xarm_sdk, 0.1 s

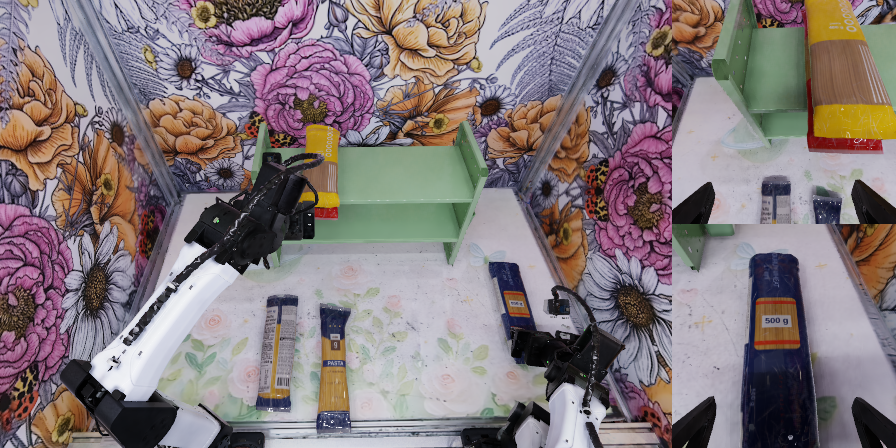R 214 -403 77, 77 -11 -63, -13 -99 1, 94. L 344 161 357, 78 2 -63, 0 -100 -3, 94. Camera -138 57 894, 64 -1 -77, -2 -100 0
right.set_servo_cartesian([214.0, -403.2, 76.9, 179.1, -50.9, -7.0])
right.set_gripper_position(850)
left.set_servo_cartesian([343.9, 161.3, 356.6, -177.2, -51.1, -2.4])
left.set_gripper_position(846)

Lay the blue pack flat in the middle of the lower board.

right.set_servo_cartesian([214.1, -394.9, 80.3, 180.5, -50.7, -5.0])
left.set_servo_cartesian([326.1, 219.4, 345.0, -179.5, -54.1, -2.0])
left.set_gripper_position(847)
